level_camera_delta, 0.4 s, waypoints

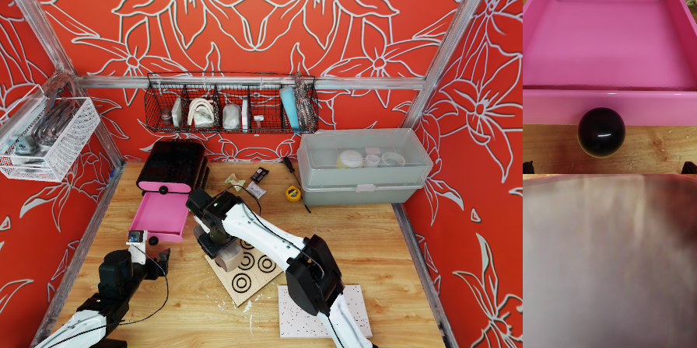R -129 757 377, -15 98 13, 72 2 70, 65. L -341 788 373, 5 51 86, 100 0 -6, 92. Camera 877, 0 75 66, 100 1 0

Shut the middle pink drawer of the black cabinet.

R500498502504500499459 L501485507507501500501
